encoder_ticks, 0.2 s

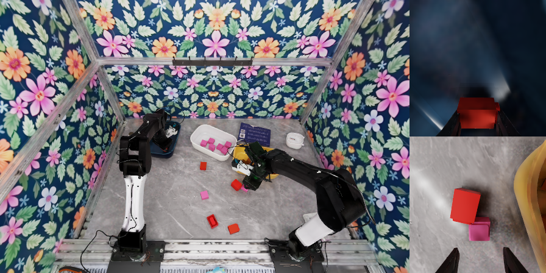R joints 28 90 57 -46 -5 -27, 266 -156 65, 12 16 -98, 82 -57 1, 52. L joints -3 137 117 -62 1 34, 496 272 32, 13 -1 -99, -62 -79 -7, 42. Camera -152 50 875, 65 0 -76, 0 -100 0
2362,3068,2698,1528,1989,1736,52,2016,3604,3374,1348,2054,2435,42

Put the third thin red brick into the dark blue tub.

2362,3068,2698,1528,1989,1736,52,2016,3605,3380,1346,2053,2437,0
